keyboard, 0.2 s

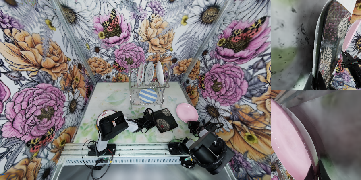R 490 773 265, 6 72 69, -8 70 -71, 6. L 186 772 260, 77 59 24, 56 -81 19, 8. Camera 796, 0 76 65, 100 0 0

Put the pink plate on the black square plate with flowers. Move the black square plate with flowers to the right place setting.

R> r2 s1 k1 x6 L> f1 s1 x8
